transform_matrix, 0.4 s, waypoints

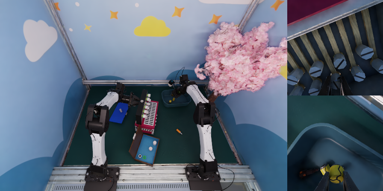R 579 -205 80, 39 30 -87, 62 -78 1, 24. L 406 67 199, -11 -98 -15, 93 -16 34, 17. Camera -131 65 903, 65 -1 -76, -1 -100 1
right matrix: 0.679 0.622 0.390 0.579 0.545 -0.783 0.300 -0.205 0.492 0.009 -0.870 0.080; gripper: 0.024
left matrix: 0.360 0.927 -0.109 0.406 0.103 -0.156 -0.982 0.067 -0.927 0.342 -0.152 0.199; gripper: 0.017

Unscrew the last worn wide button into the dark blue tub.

right matrix: 0.701 0.608 0.372 0.582 0.531 -0.794 0.297 -0.206 0.477 -0.011 -0.879 0.053; gripper: 0.000
left matrix: 0.368 0.923 -0.111 0.406 0.101 -0.158 -0.982 0.067 -0.924 0.350 -0.151 0.199; gripper: 0.010
